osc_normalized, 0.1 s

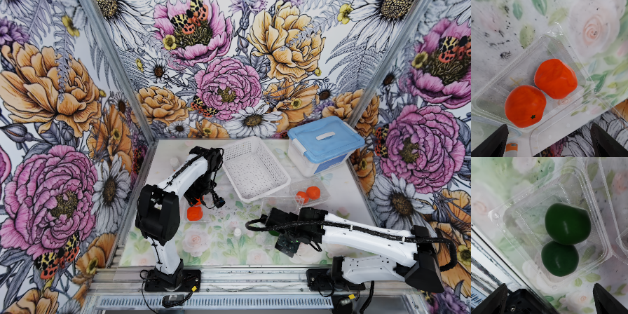R 124 -119 131, 24 -2 -97, 85 -48 22, 83. L 283 228 134, -11 26 -96, -78 58 24, 83. Camera -120 74 891, 64 0 -77, 0 -100 0

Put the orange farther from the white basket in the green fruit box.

[0.002, -0.001, -0.017, -0.006, 0.003, 0.006, -0.74, 0.007, -0.001, -0.010, -0.007, 0.001, 0.002, -0.78]
